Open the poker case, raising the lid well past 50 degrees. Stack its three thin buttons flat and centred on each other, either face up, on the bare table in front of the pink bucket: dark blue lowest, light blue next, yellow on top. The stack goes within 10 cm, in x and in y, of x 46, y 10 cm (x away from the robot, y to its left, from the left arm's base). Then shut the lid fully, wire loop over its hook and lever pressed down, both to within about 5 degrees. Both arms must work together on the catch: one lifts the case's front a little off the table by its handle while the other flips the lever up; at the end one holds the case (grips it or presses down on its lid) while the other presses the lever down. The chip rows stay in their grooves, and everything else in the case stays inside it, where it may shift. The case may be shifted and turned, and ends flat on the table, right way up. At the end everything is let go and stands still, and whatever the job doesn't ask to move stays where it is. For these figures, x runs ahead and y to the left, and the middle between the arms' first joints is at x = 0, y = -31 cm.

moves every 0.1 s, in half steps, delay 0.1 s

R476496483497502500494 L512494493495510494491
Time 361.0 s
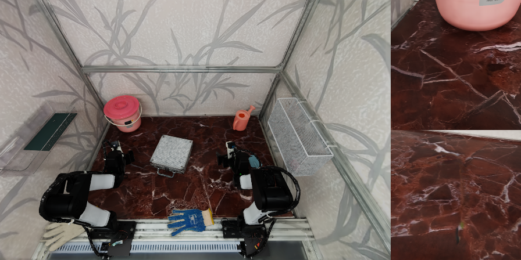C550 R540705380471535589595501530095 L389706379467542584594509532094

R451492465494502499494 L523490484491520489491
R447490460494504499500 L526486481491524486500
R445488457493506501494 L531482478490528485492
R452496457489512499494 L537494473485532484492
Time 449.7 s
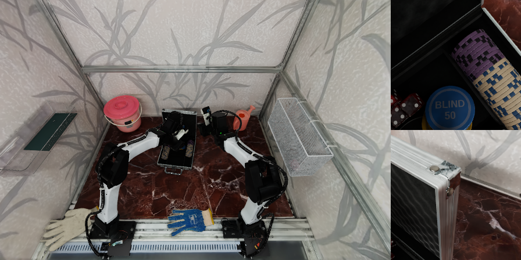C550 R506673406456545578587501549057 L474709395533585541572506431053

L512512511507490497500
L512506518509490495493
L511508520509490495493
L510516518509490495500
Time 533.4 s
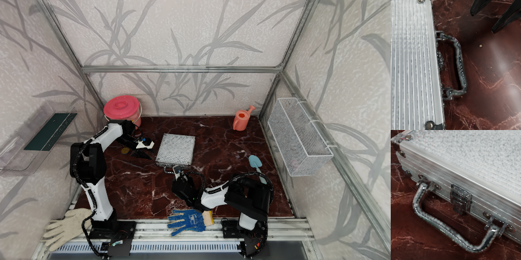C550 R474710343459548577588500547039 L441694365573565480474499403038

done
